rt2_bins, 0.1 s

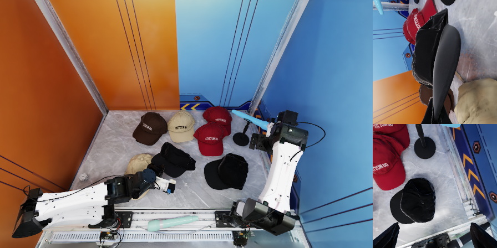R 228 -410 298, 38 -14 -91, -34 -94 0, 90. L 189 52 185, 74 -44 -51, -41 31 -86, 5. Camera -134 -64 891, 65 0 -76, 0 -100 0

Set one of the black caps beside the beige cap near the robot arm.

0 128 128 128 128 128 128 0 123 131 127 128 129 114 255
